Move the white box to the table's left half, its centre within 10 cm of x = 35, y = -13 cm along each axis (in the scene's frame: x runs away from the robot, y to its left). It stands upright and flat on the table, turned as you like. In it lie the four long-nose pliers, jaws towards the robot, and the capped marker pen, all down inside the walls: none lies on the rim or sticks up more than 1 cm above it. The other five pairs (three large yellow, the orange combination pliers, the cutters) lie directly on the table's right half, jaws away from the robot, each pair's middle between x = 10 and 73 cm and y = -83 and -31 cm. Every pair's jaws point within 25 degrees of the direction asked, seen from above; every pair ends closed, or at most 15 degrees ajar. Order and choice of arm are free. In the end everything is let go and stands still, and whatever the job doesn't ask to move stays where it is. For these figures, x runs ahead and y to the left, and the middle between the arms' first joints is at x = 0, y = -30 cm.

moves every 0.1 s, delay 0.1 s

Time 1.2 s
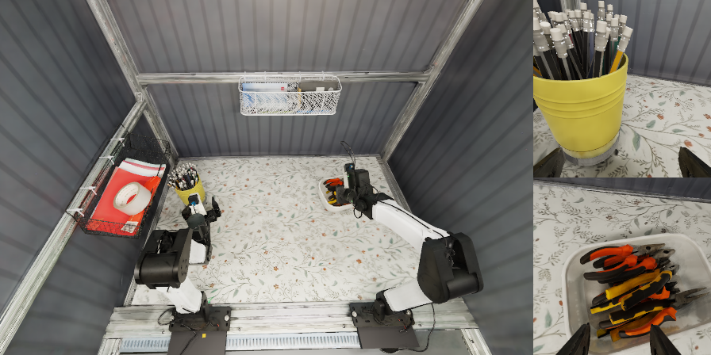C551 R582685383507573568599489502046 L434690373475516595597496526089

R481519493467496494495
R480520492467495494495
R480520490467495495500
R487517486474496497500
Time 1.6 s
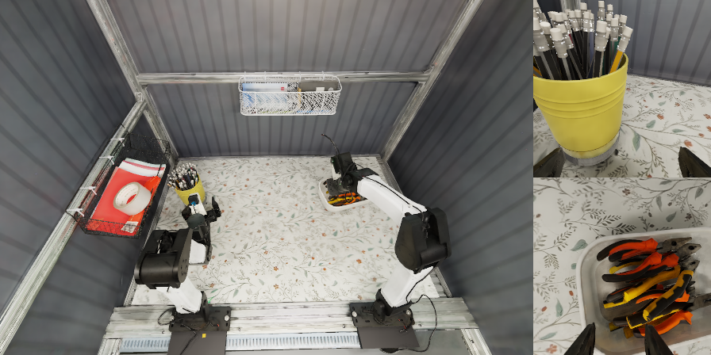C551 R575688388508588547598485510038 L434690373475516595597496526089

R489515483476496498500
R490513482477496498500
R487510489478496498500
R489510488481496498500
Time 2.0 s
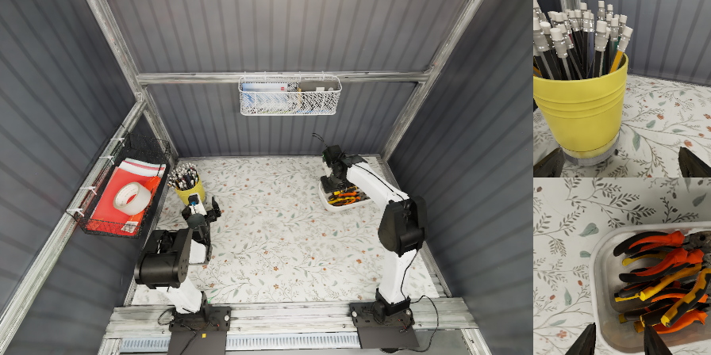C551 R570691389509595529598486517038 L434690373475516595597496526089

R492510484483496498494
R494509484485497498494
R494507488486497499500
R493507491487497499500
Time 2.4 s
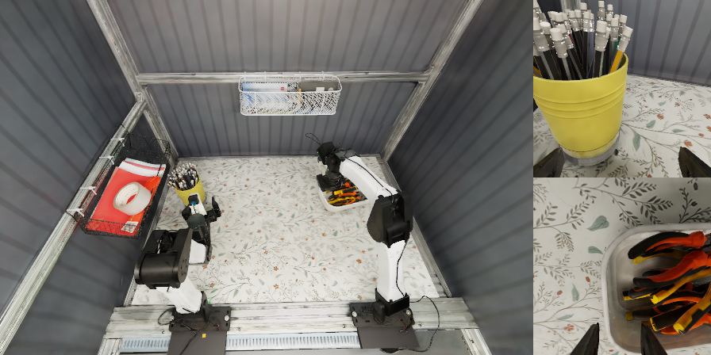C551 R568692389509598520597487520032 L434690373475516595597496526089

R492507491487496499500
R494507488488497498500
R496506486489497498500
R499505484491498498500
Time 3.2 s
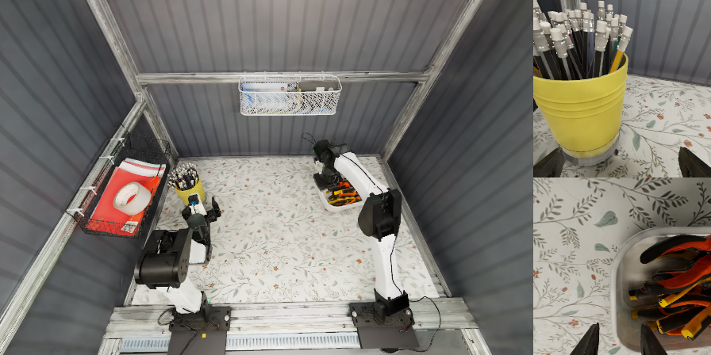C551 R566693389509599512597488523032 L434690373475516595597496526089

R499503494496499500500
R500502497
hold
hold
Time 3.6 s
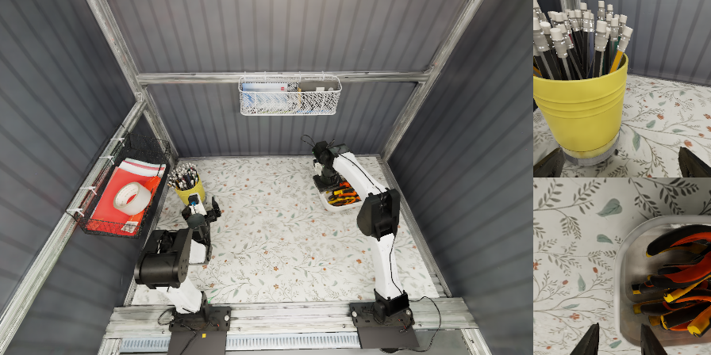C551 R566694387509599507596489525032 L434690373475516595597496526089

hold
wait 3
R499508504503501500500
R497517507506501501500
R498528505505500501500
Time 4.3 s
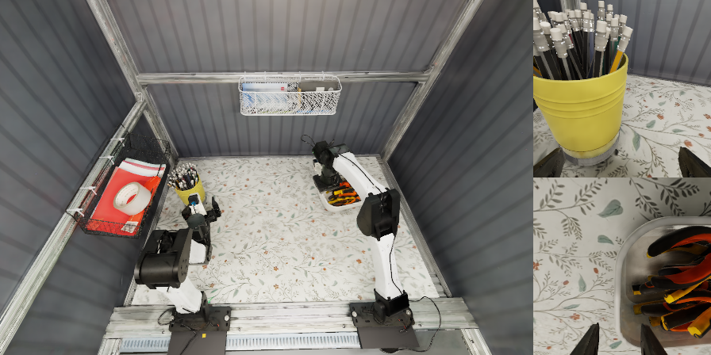C551 R566696387509599508596489525032 L434690373475516595597496526089

R500529503504500501500
R500518506506500502500
R500513508506500502500
R501504505505500501500
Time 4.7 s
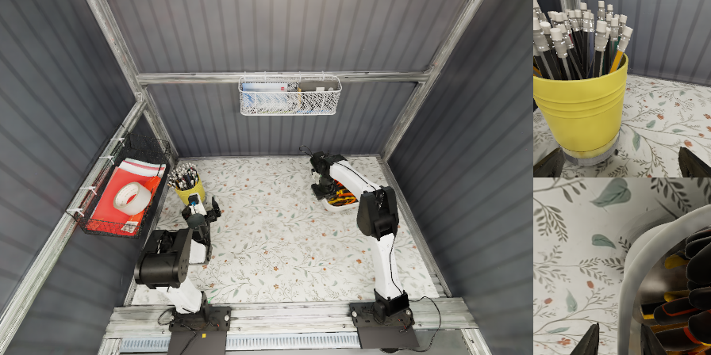C551 R566710386510599505596489526032 L434690373475516595597496526089

R501496501503500500500
R501492500
R501491499
R502491500502501500468
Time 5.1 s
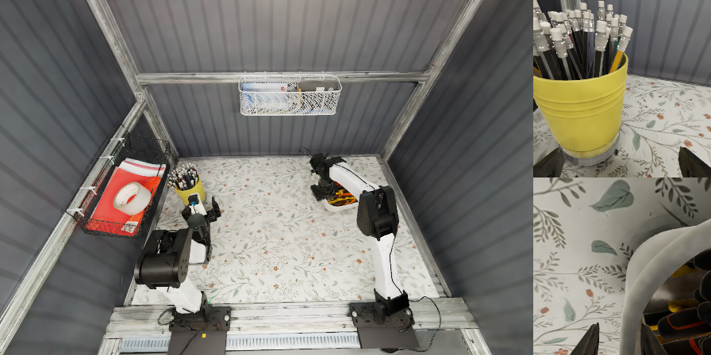C551 R566710386510599506596489526032 L434690373475516595597496526089

R502491500502501500468
R501491500502501501488
R500491499502500501495
R500491499502500501495
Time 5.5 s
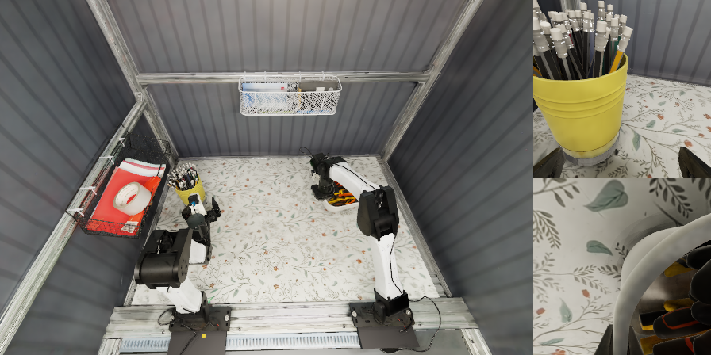C551 R567710386511599506596488525006 L434690373475516595597496526089

R500491499502500501495
R501484497501501501495
R502476494500501500495
R497473493501500500495
R492470493502499501495
R483471487503498501495
R474471480503497501495
R464472470503496501495
R456472465503495502495
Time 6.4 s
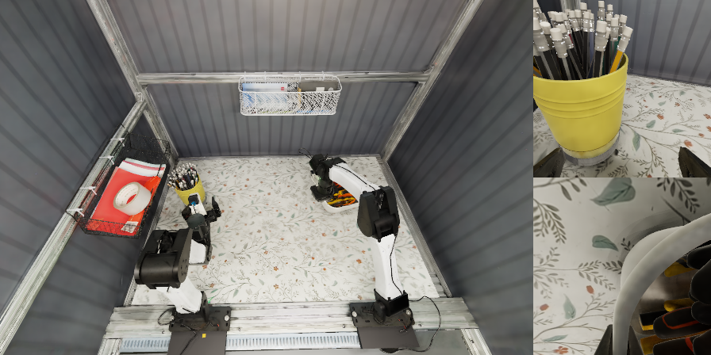C551 R565710384511599506596488526006 L434690373475516595597496526089

R459472469504496502495
R461473471504496502495
R463474473505496502495
R466474475506496502495
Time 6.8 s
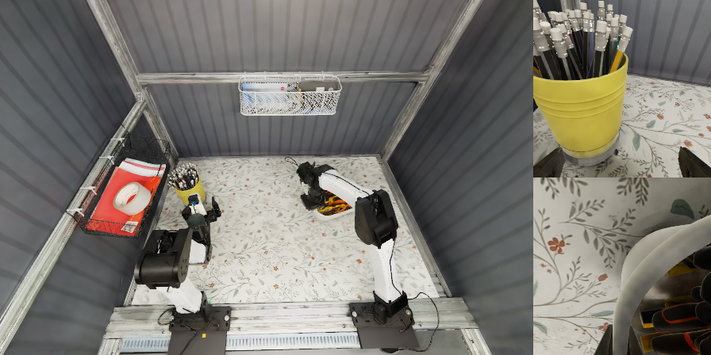C551 R553710373510599504594489532006 L434690373475516595597496526089

R464474473506496502495
R462474471505496502495
R462475473505496502495
R461475472505495502495
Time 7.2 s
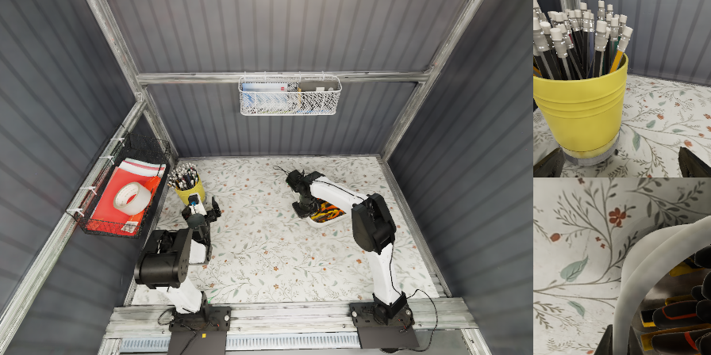C551 R542710363510599504592489538006 L434690373475516595597496526089

R462475471505495502495
R464476472505495502495
R464476471505495503495
R463477471505495503495
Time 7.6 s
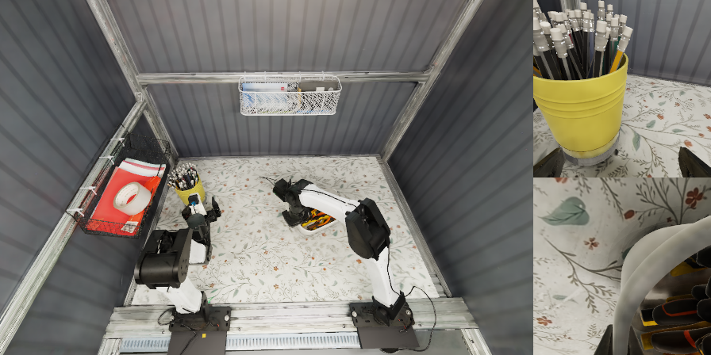C551 R533710355510599505590489543006 L434690373475516595597496526089

R465477473505496503495
R463478471505496503495
R462478471505495502495
R464478474505496502495
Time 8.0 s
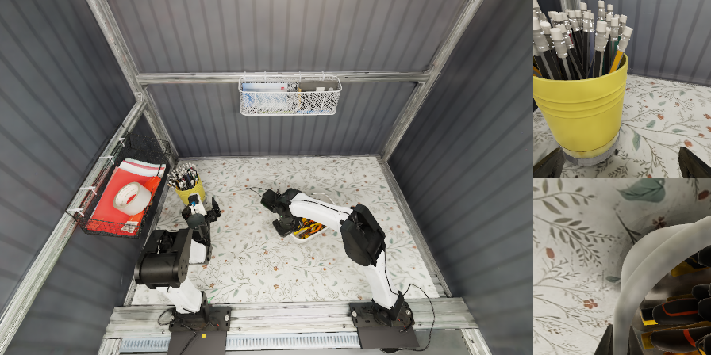C551 R522710344510599505586489549006 L434690373475516595597496526089

R462479475505495503495
R460480477505495503495
R460483480506496502495
R461486483506496503495
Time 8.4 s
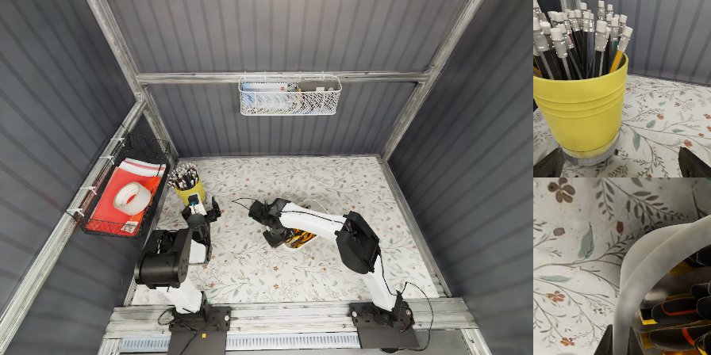C551 R513709334510599505584489554006 L434690373475516595597496526089

R464488485506495503495
R468488487506495503495
R471488491506496503495
R474488493506496503495
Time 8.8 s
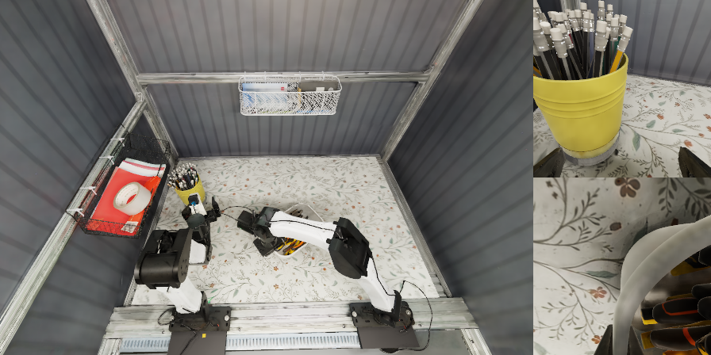C551 R506710328510599506582489557006 L434690373475516595597496526089

R476489495505497504495
R478490496505497504495
R478490496505497504495
R477492495505496504495
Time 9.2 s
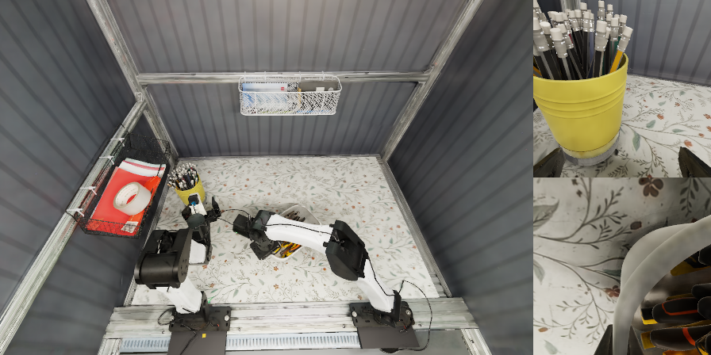C551 R504710326510599507581488557006 L434690373475516595597496526089

R476492494505496504495
R475493493505496504495
R476493495505496504495
R479493497505496504495
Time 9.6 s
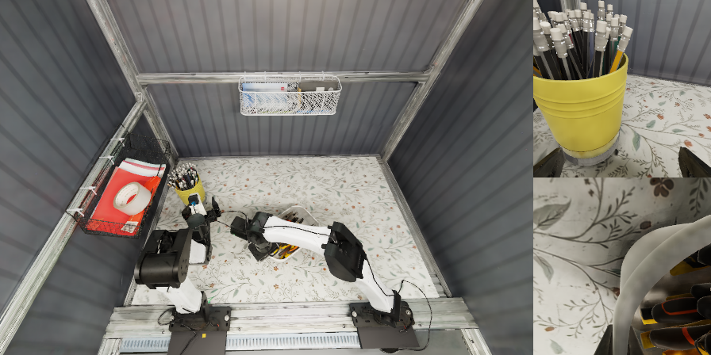C551 R502710325510599507580487558006 L434690373475516595597496526089

R481493498504497504495
R482494499504497505495
R482493499504497505495
R482493499504497505495
R482494499504497504495
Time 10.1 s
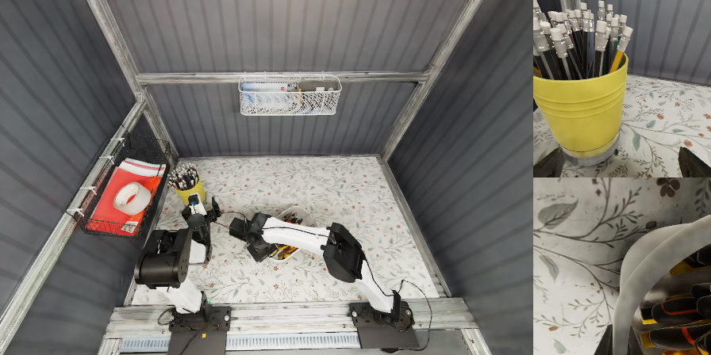C551 R502710324510599508580487558006 L434690373475516595597496526089

R485494500504498504495
R490494503503499504495
R494494507503500503495
R497494510503501503495
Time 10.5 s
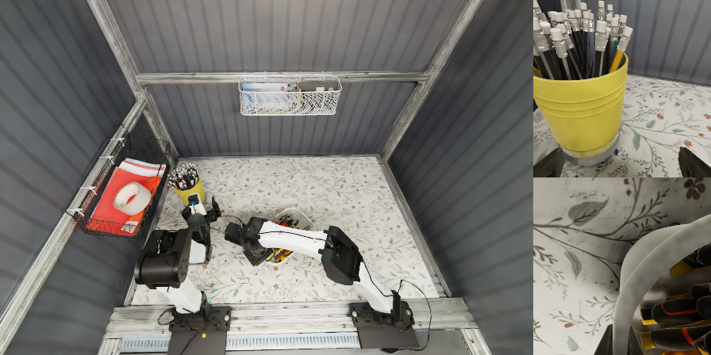C551 R498710321509599509578487561006 L434690373475516595597496526089

R497495510503501503495
R497495510503501503495
R498495509503501502528
R498495508503501502528
R506483502500501498520
R528482489494501488500
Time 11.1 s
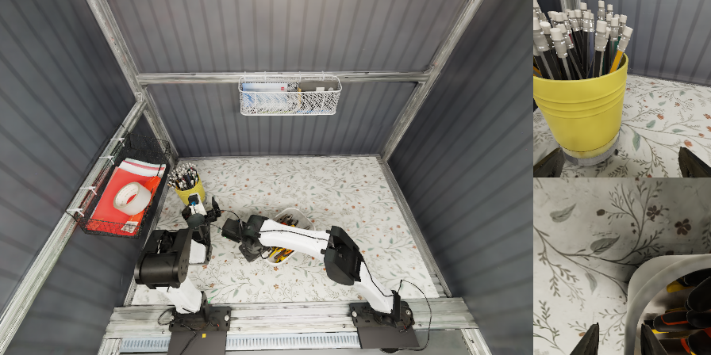C551 R491703326497598517579492560033 L434690373475516595597496526089

R529474488492502488500
R525465491493504491500
R530477496493512493500
R539495501492519494500
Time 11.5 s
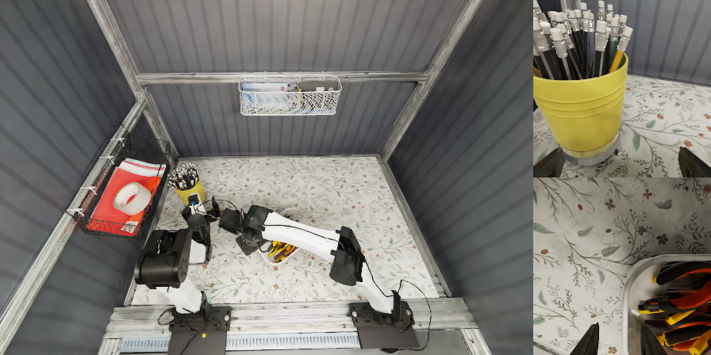C551 R489686328491598520581495559033 L434690373475516595597496526089

R548516503490525493500
R547526505490528494500
R539527505491529498500
R533525505491529500500
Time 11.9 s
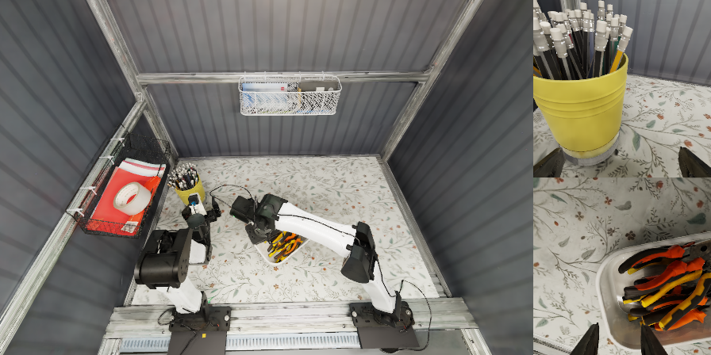C551 R499684333494598520591497541033 L434690373475516595597496526089

R532523504491528501500
R532522504491527502500
R534524502490527502500
R534525501489527502500
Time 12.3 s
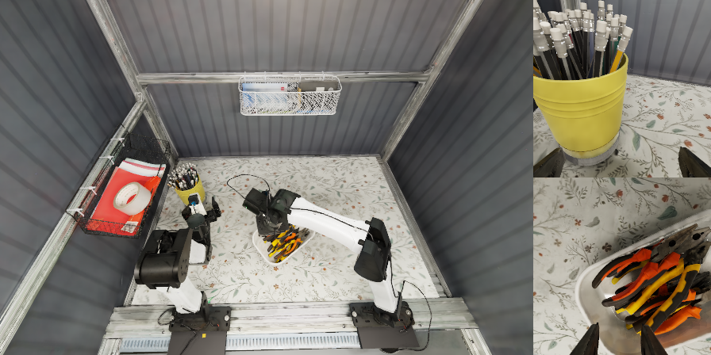C551 R507684340490597523599507513033 L434690373475516595597496526089

R532525501488526502500
R532526501487526502500
R533527500487525502500
R534527498486525503500
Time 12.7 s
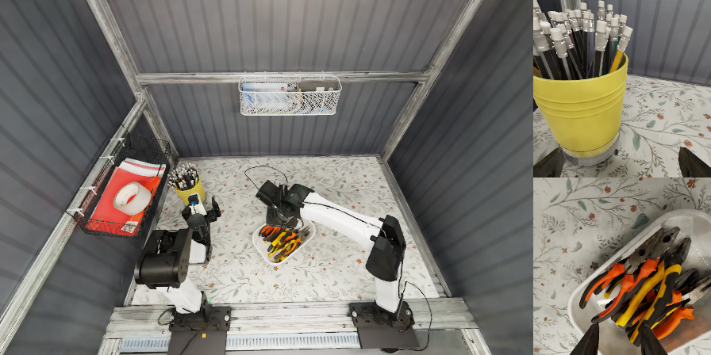C551 R513683346488596525598515491033 L434690373475516595597496526089

R533527497486525503500
R532526497486525503500
R531527497485524504500
R531529496485523503500
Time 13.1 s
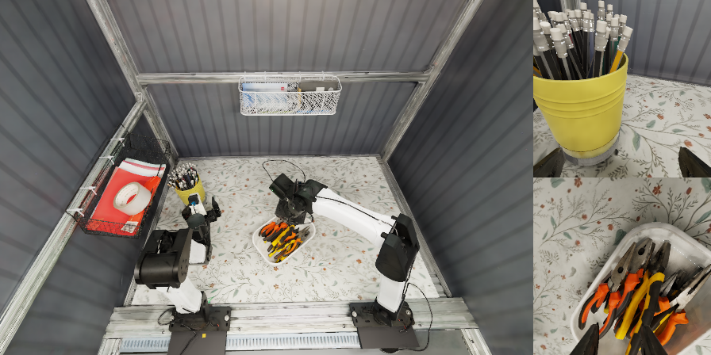C551 R522683352485595527590525465033 L434690373475516595597496526089

R524529491485517501500
R521528489485515501496
R519528487485513501500
R520529486485513501500
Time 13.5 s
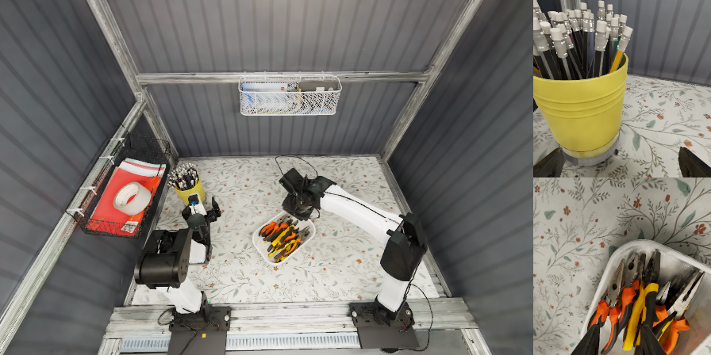C551 R526683356483595528582529451030 L434690373475516595597496526089

R520529486485512500500
R518529484486510499500
R516529483485509499500
R517529483485508499500
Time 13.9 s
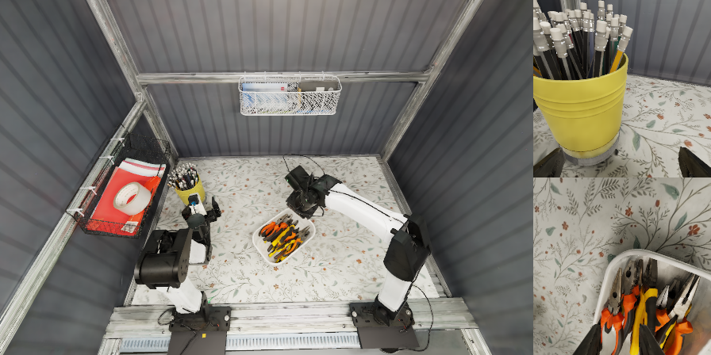C551 R530683359481594529575533442029 L434690373475516595597496526089

R517529484485508499500
R516530483486507498500
R513530480486505497500
R511530478486503497500
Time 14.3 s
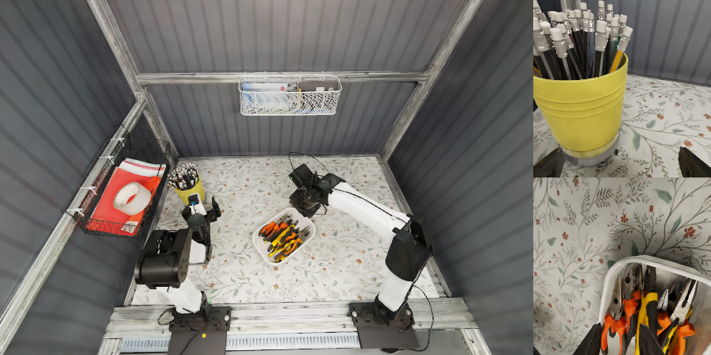C551 R532683360481594529570534437029 L434690373475516595597496526089

R510529478486502496500
R510529478486501496500
R510529478486501496500
R510529478486501496500
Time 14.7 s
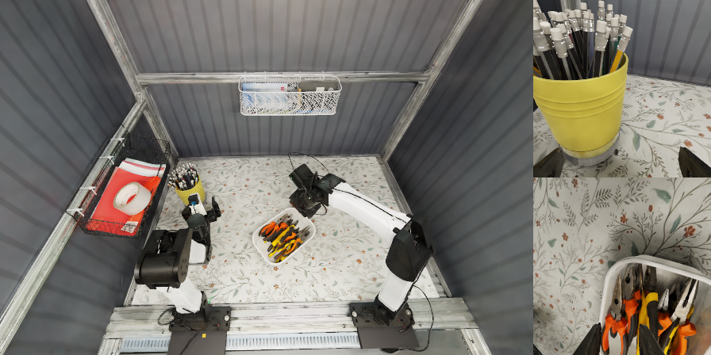C551 R532683360480594529569534436029 L434690373475516595597496526089

R510526480487501496500
R508519486490501496500
R504513492494501497500
R502511496496500498500
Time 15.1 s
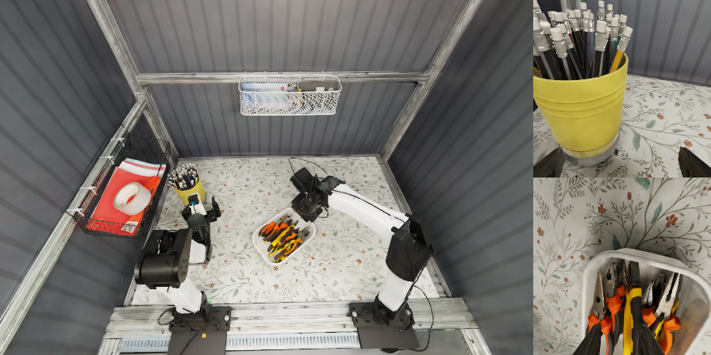C551 R534688356482596520569527433029 L434690373475516595597496526089

R501509498
R501506499
R501502501
hold
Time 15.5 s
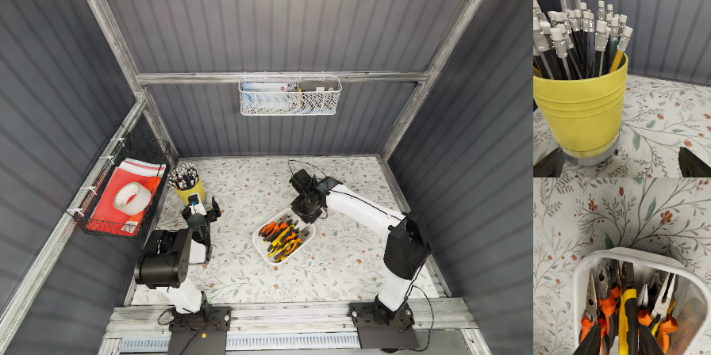C551 R534690355483597518569524432029 L434690373475516595597496526089

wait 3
R497510503503500501500
R494521506505501503500
R492533509504501503500
R488536513505500503500
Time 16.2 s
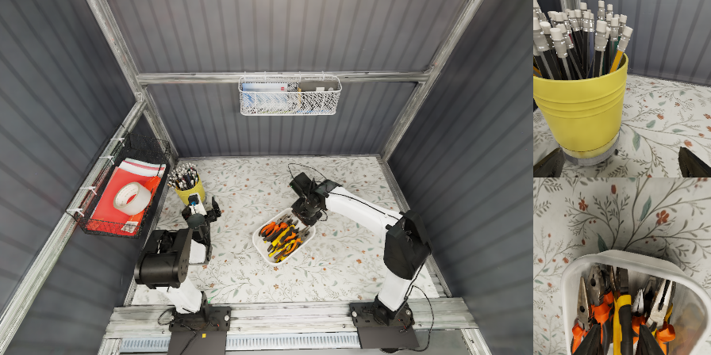C551 R535697354484597516569523432029 L434690373475516595597496526089

R487524515505500503500
R487526515505500503500
R487528515505500503500
R489532513503500502500
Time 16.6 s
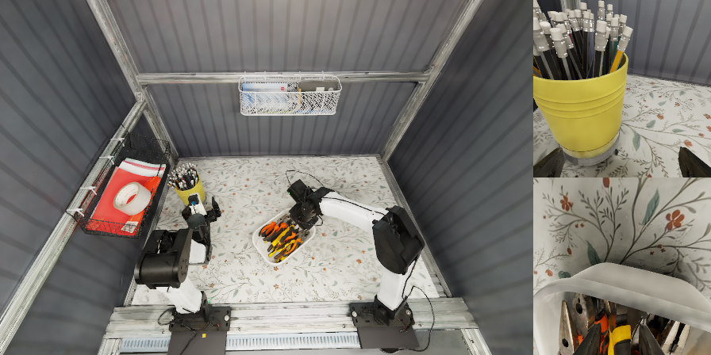C551 R533707356483597518569524432029 L434690373475516595597496526089

R491533510
R494519506501500500500
R498508502
R498498502
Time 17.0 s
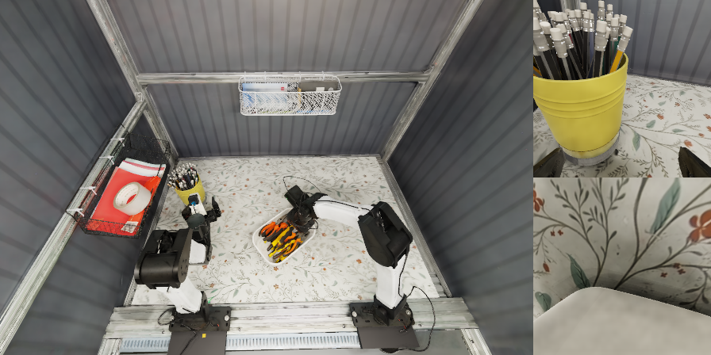C551 R532716357484597516569523431029 L434690373475516595597496526089

R498497502
R498497502502500500471
R498497502502500500471
R500498500501501499484
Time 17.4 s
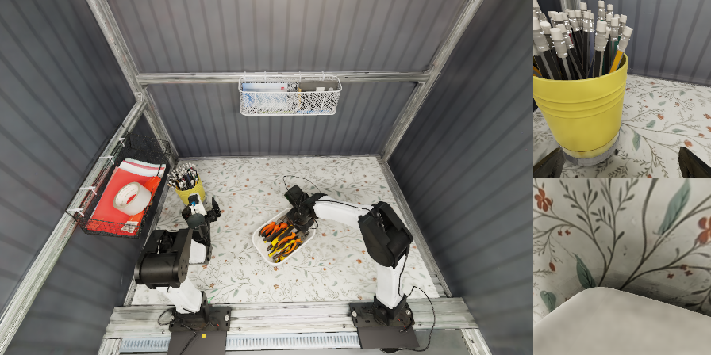C551 R531716358483597517569524432016 L434690373475516595597496526089

R499498500501501500486
R499498500501501500486
R500498501501501500486
R504490497500501499490
R507482493499501498490
R509470491
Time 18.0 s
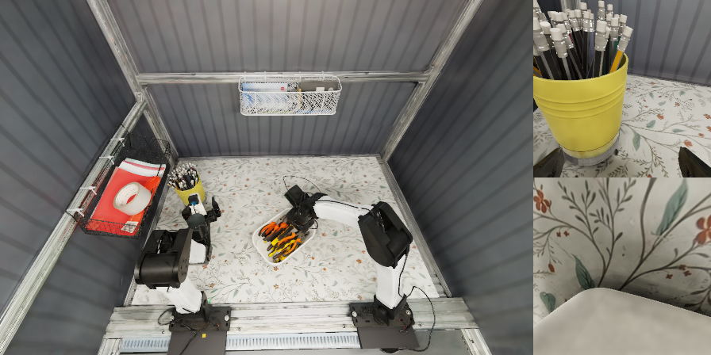C551 R532716358484597517569524432015 L434690373475516595597496526089

R510458489
R510442489498499497490
R509431489498498497490
R501428497501497501490
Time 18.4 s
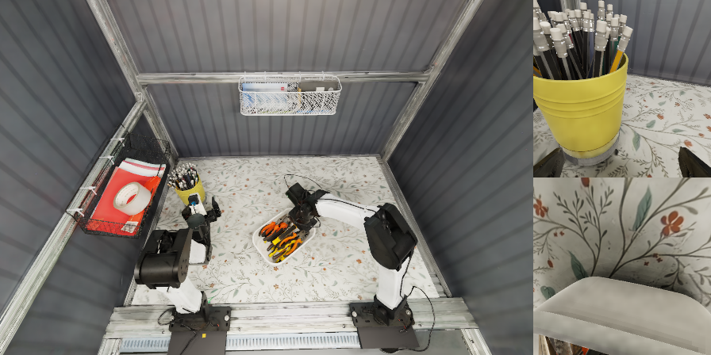C551 R535709356488598514567519428015 L434690373475516595597496526089

R493431505506497505490
R492449506506497506490
R493465504505497505490
R495476501504497504490
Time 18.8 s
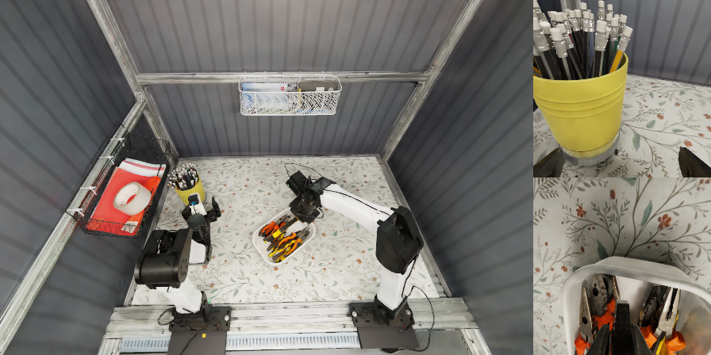C551 R534695356488598515567519429015 L434690373475516595597496526089

R495478502504497504490
R493477504505497505490
R492477505506497505490
R492478505506498505490
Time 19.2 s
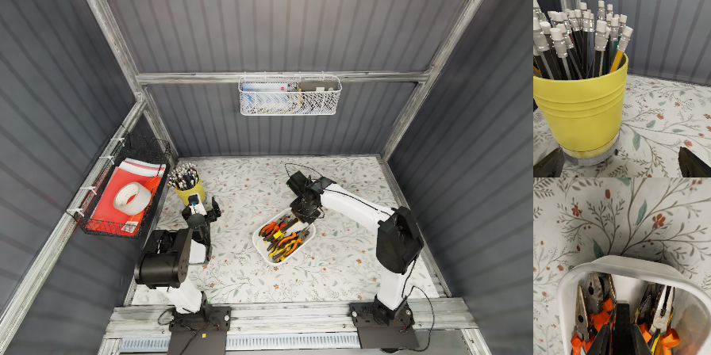C551 R535695356489598514568518429015 L434690373475516595597496526089

R493481504505498505490
R495489502502499503490
R496498500
R498503499
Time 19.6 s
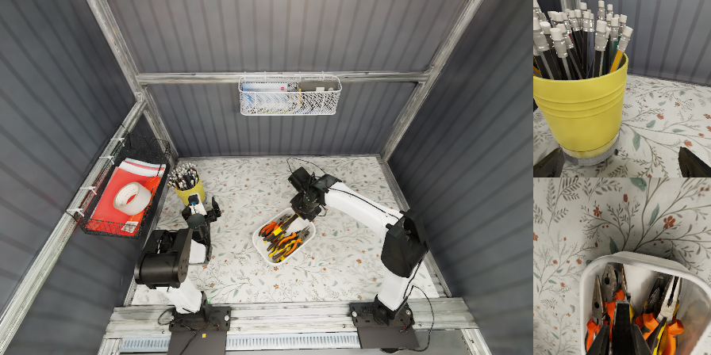C551 R534688357484597519568525431015 L434690373475516595597496526089

R499505498
R499506499
R500506499
R500505499
R500505500
R500505500
R500505500
R500504500
R500503500
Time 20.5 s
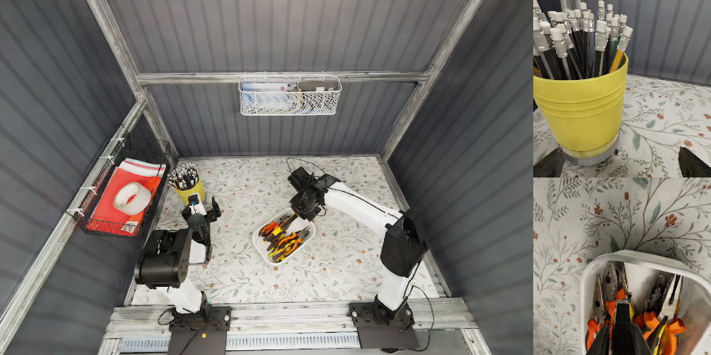C551 R533689357485597518569524431015 L434690373475516595597496526089

hold
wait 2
R503499515504496503490 L505502495495503499500
R505498530509491506490 L510504490489507498500
R504498529509491507490 L510502490490507498500
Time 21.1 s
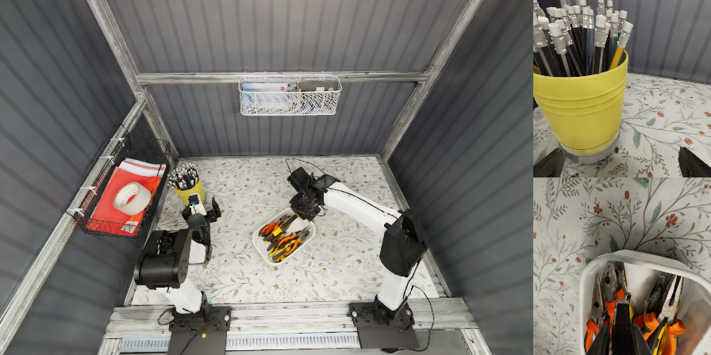C551 R533689358483597518570525433015 L434691372476519595597496525089

R510500537510491507490 L512500488489509497500
R512501539511490507490 L513505486487510497500
R513501544512489508490 L515503484485511496500
R510502536510491507490 L512501487489509497500
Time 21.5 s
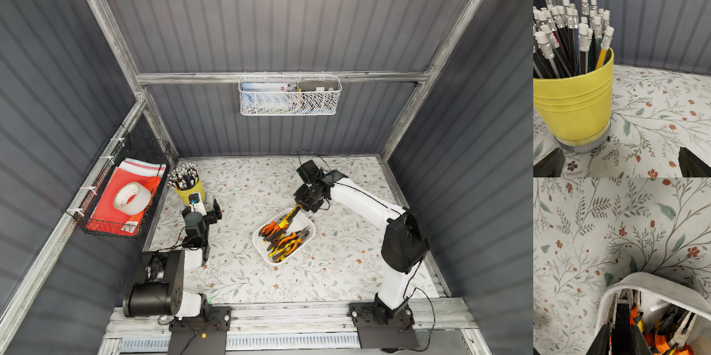C551 R536688368475594525572535440015 L438687369484526595598496518089

R509502537511491507490 L512502488488510497500
R507501538512489507490 L513501488488511497500
R508501543514488509490 L515495487488512497500
R507500537512491507490 L512492491492510498500
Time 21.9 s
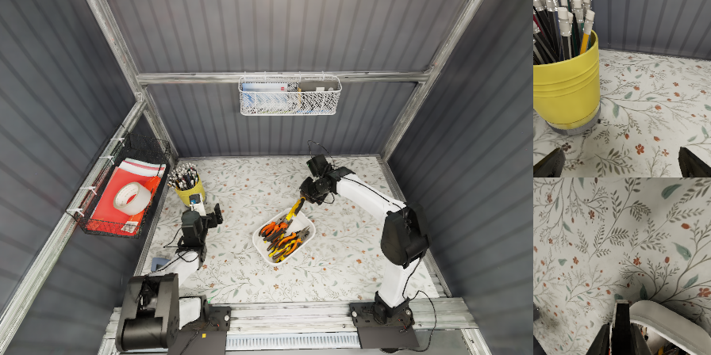C551 R541690380467589530574545450015 L442686364495537593599493508089

R509499540514491508490 L515495490491511499500
R507498542515491508490 L517499487488511499500
R508498548517490510490 L520496485488512499500
R506496541515492508490 L517493489491510500500
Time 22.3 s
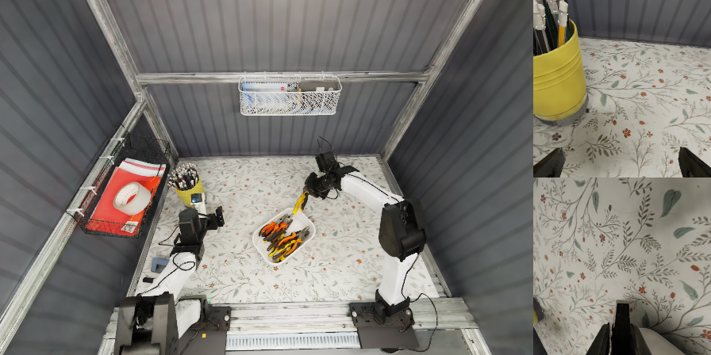C551 R545694390460585535574552458015 L446685360504546589600492500089

R506494544517492508490 L520496488490510501491
R504491547520490509490 L524500486487510502491
R504491554522489511490 L527498484486511503495
R504490545519491509490 L520496487490508503500
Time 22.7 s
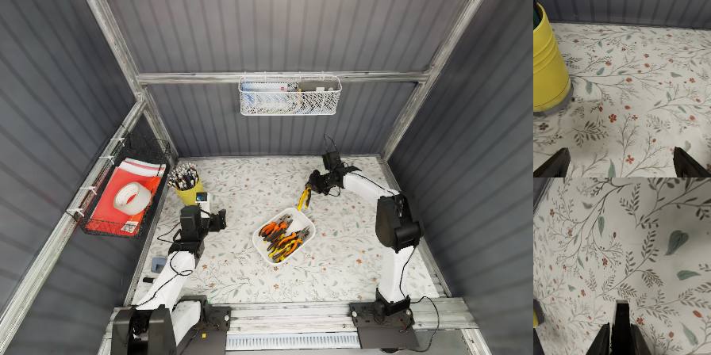C551 R549698400453579539574560468015 L453685357512556582599492491081

R506494545519492508490 L518499487489505505492
R505495544520492508490 L519503486487504507492
R506498549522491509490 L523502486486504509495
R507509541519493508490 L526503485483503511491
